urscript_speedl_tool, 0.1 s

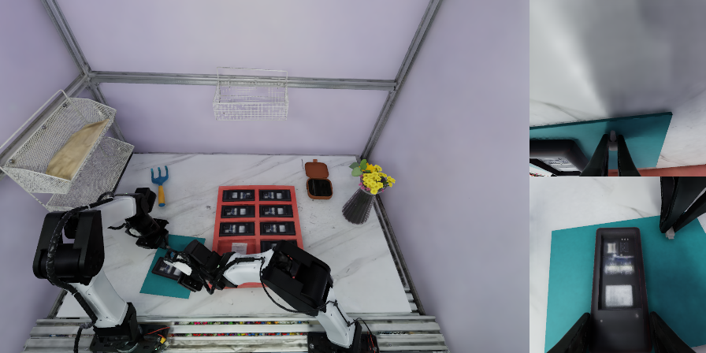R -236 841 294, -67 72 19, 27 0 96, 55. L -332 844 390, 22 97 -8, 27 1 96, 9. Camera 862, 3 76 65, 100 -3 0

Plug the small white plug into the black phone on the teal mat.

speedl(in_tool([0.000, 0.000, 0.000, 0.00, 0.00, 0.00]), a=5) # right
rq_move(148) # right
speedl(in_tool([0.001, -0.007, -0.019, 0.00, 0.00, 0.00]), a=5) # left
rq_move(255) # left
